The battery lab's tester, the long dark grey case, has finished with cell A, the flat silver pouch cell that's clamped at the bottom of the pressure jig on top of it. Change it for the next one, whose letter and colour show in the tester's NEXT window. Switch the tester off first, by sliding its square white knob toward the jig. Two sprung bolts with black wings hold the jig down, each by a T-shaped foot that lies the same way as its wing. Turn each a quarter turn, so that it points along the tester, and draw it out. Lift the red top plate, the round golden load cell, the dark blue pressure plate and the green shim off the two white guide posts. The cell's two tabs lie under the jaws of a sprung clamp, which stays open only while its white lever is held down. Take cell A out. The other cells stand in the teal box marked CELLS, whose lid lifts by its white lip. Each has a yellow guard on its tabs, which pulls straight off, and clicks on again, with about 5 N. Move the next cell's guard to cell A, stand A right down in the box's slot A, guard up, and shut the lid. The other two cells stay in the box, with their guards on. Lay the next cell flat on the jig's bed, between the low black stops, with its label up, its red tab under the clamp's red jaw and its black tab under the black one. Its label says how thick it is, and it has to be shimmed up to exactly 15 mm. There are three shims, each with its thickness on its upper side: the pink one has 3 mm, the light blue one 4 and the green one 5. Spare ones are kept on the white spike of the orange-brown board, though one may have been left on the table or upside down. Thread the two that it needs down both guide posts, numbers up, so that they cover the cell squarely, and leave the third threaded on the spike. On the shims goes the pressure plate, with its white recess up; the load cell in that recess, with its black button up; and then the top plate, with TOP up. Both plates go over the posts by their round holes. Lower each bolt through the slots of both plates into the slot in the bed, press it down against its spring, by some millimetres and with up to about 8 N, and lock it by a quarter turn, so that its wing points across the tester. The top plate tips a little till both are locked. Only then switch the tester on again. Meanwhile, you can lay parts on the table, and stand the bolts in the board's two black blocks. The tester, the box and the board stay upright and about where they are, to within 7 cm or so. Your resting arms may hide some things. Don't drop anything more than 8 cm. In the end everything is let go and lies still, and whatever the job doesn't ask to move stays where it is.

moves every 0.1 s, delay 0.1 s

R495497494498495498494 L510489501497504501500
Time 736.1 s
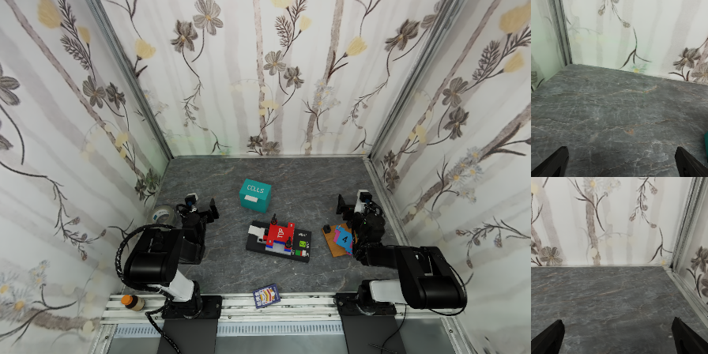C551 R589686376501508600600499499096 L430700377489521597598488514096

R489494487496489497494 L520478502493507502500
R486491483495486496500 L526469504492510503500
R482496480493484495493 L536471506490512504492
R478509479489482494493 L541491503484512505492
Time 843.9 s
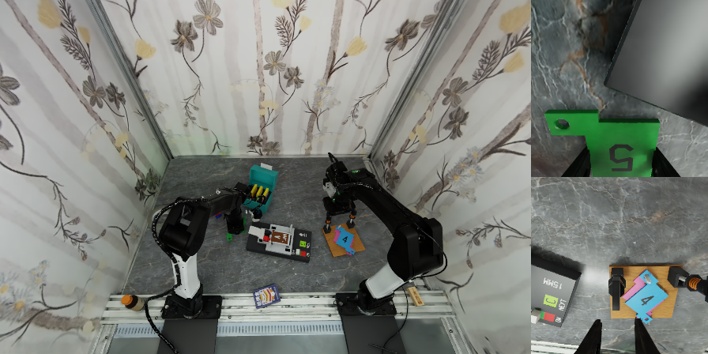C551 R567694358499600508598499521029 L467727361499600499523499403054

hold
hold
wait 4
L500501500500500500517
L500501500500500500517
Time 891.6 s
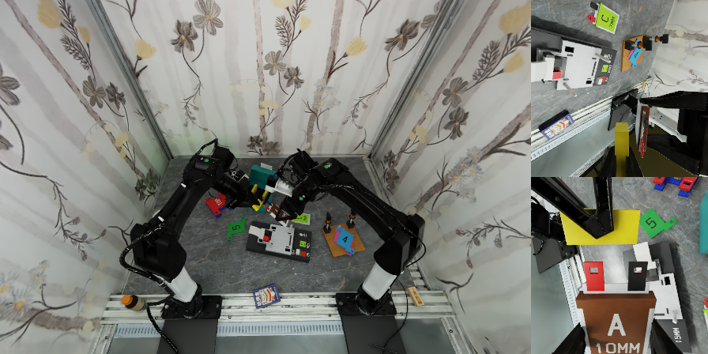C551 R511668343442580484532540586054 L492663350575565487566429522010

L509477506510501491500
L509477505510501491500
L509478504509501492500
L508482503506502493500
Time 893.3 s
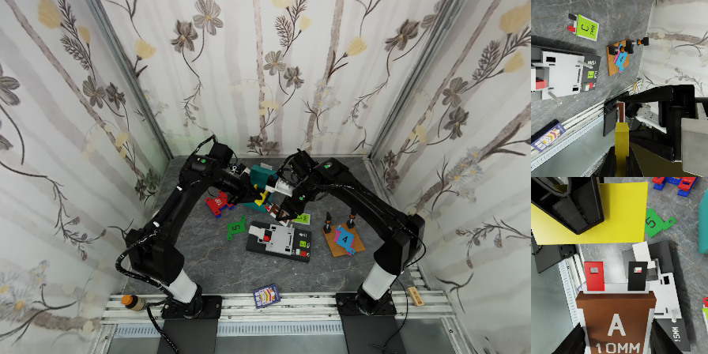C551 R512668343443580484532539586054 L495657352580560493560422515010

L501505501498500500500
L502508501
L503509501498500499500
L504510501498500498500
L505512500497500497500
L505511500497500497500
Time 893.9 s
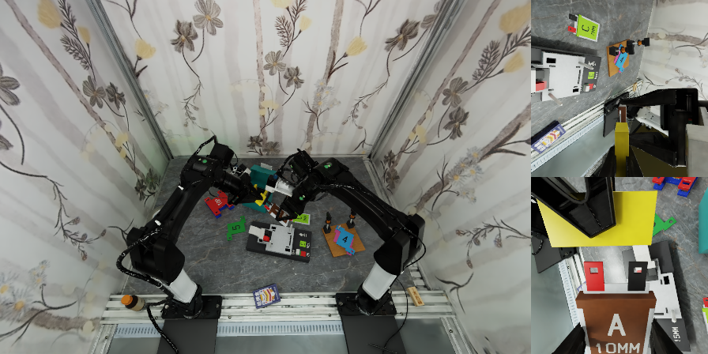C551 R512668343443580484532539586054 L495659352580560492560421516010

L504507499498500497500
L503504499
L503503498
L502503498
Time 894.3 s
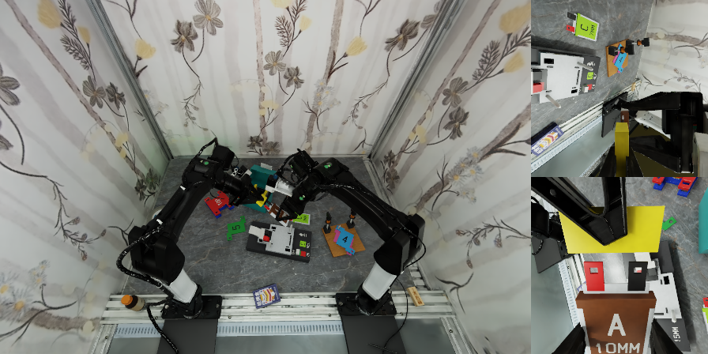C551 R512668343443580484532539586054 L496660353581558492559421516010

L502503497
L501502497
L501500498
L500498498
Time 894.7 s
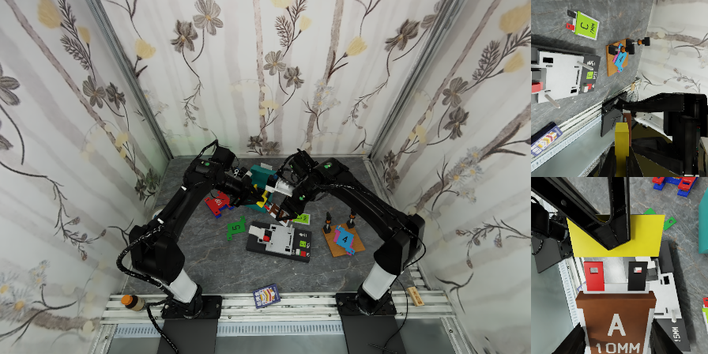C551 R512668343443580484532539586054 L496661352581558491558421518010

L500498499
L500498499
L500498499
L500498499
L499498499
L499498499
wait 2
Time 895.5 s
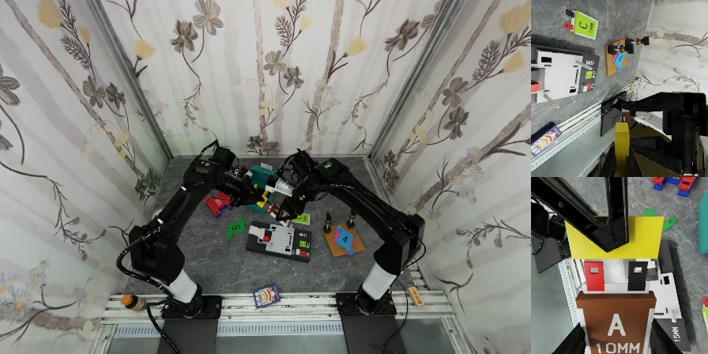C551 R512668343443580484532539586054 L497661352582557491558420517010

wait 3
L500501500
L501501500
L502501500
L503502499
L504503498
L505503498
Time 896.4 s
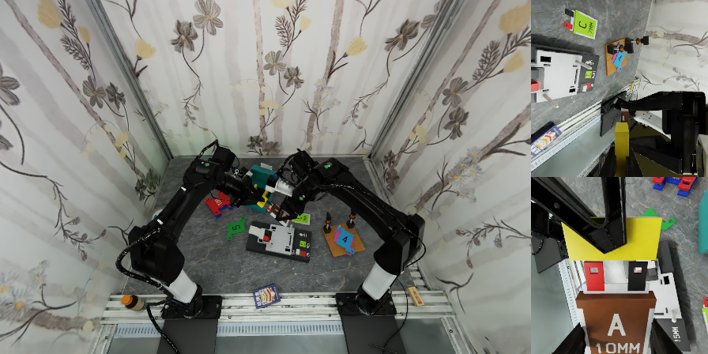C551 R512668343443580484532539586054 L497661352582557491558420517010

L504502500
L503502501
L502502501
L501502501
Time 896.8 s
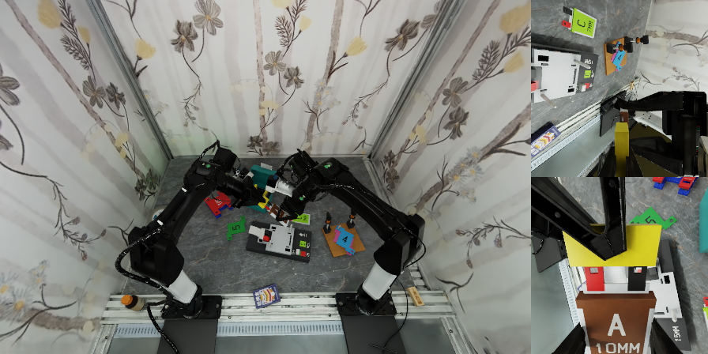C551 R512668343443581484532540586054 L498661351582557491557420517010

hold
hold
hold
hold
hold
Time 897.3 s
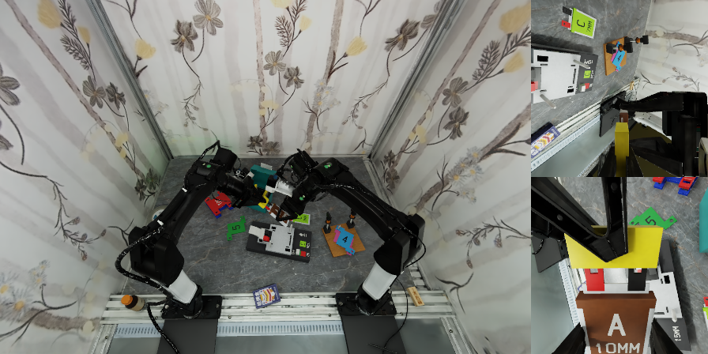C551 R512668343443581484532540586054 L498661351582557491557420517010

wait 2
L502503499
L504505497499499501500
L506506495498498500500
L506507495498498500500
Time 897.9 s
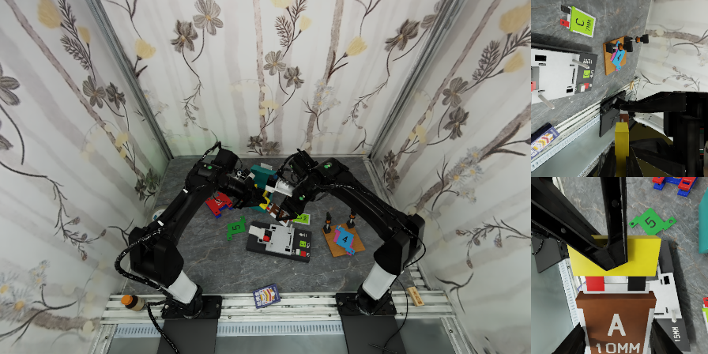C551 R512668343443581484532540586054 L499662351582556491557420517010

R494494505503500504490 L506507492496499500500
R487487510506499508490 L507508489494501501500
R481481516510499512490 L508509486492503501500
R475475520513498516490 L510511482491504501500
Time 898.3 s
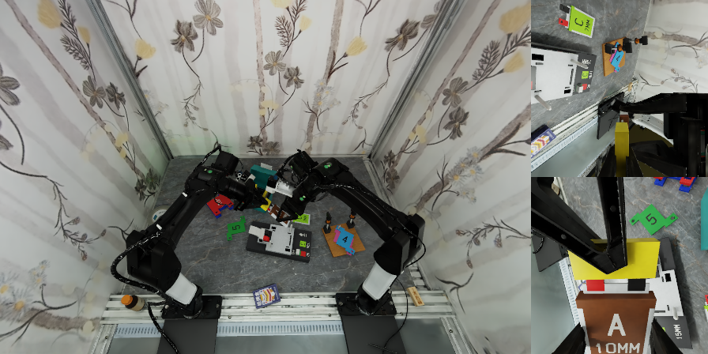C551 R512668342443581484532540586054 L500663350583556492556419518010

R477477519512499515490 L507510484491503501500
R477477519511499515490 L506510484491503501500
R478477519511499515490 L506510484491504502500
R478477519511499515490 L506510484491504502500
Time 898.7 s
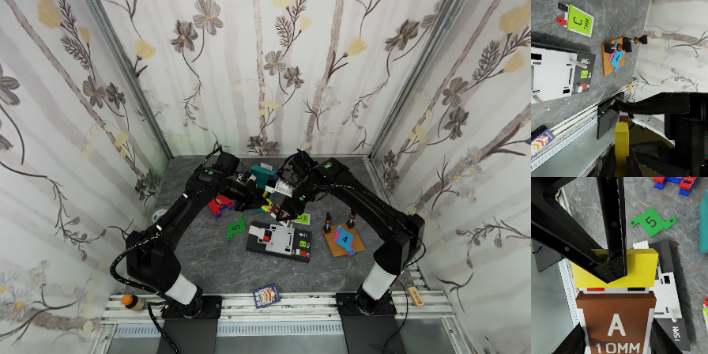C551 R512668342443581484532539586054 L500663350583555493556419518010

R482481515509500512490 L505508488492503502500
R486485512507500509490 L504507491494502502500
R489488510505500508490 L503506493495502502500
R489488510505500508490 L503506493494502502500
R491491508504500506490 L502505494495501502500
R492493506503500505490 L501505495496501502500
R494495505503500504490 L501504497496501502500
R496496503502501503490 L500504498497501502500
R498498502501501502490 L500503499497500502500
R500500501500501501490 L499502500
L499503500
L499503500
L499502500
L499502500
L499503500
L500503500
L500503500
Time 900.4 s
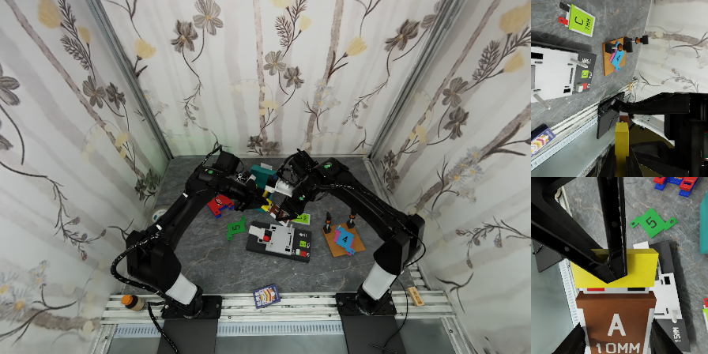C551 R511668342443580484531540586054 L500663350582556492557420519010

L500502500
hold
hold
R501498500
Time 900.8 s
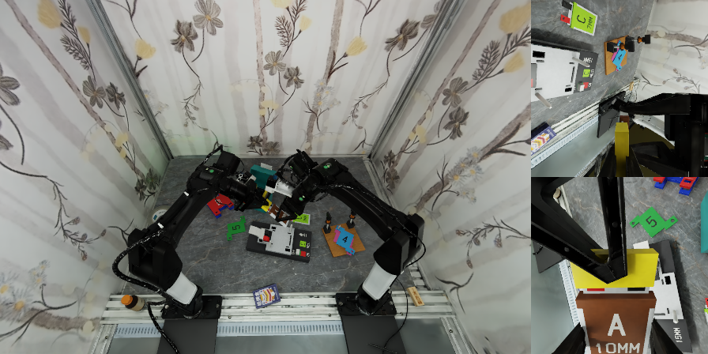C551 R511668342443580484532540586054 L500663350582557491557421520010

hold
R501498500
R501498500
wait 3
R500499500500500500516
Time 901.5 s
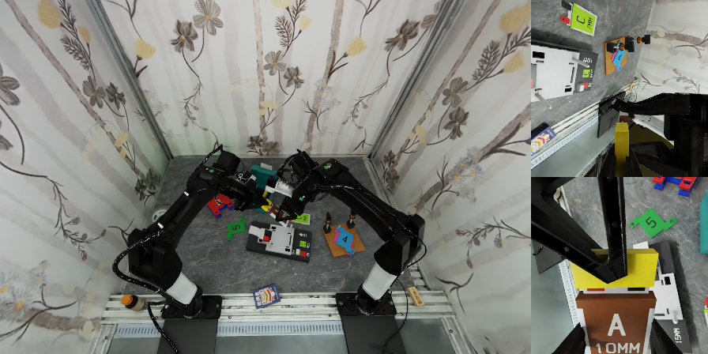C551 R511668343442580484532540586054 L500663350582557491557420520010

R500499500500500500516
R501499500500500500515
R501502496 L501498501
R501505494497499497500 L501497503503500498500
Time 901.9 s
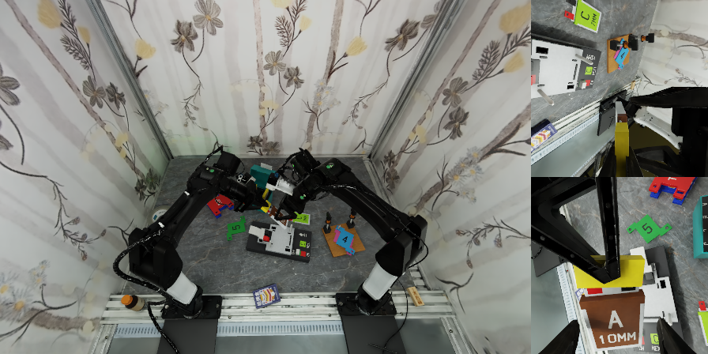C551 R511667344440579487532538587069 L500664349581558490558422522010

R501505494497499497500 L501497502503500498500
R502505495497499497500 L501497502503500498500
R502505497497500497500 L501498502503500498500
R501504498498500498500 L501498501
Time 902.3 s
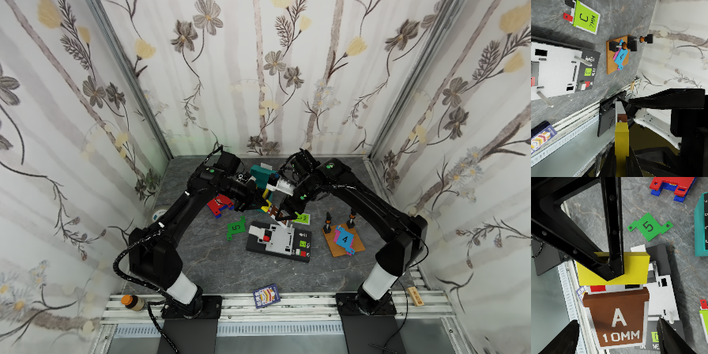C551 R512667343441579486532539586069 L500664349581557491558421521010

R500503500 L500497500
R499503501 L500496499
R507490503 L500496498
R516478506 L500496498
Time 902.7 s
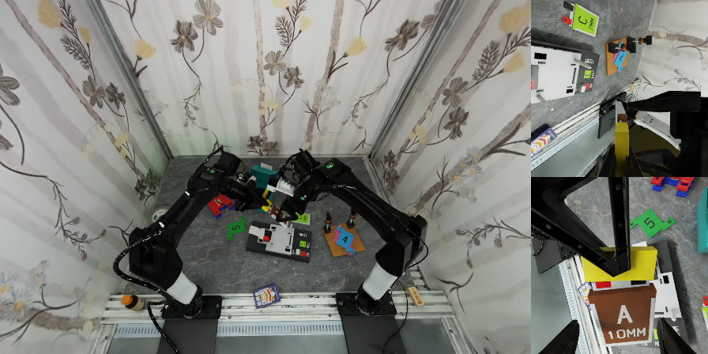C551 R512667343442580485533540586069 L500664350582557492557421520010

R517477505 L500497498
R524489512502498497500 L500498499
R528504517503495493500
R526509519503494492500
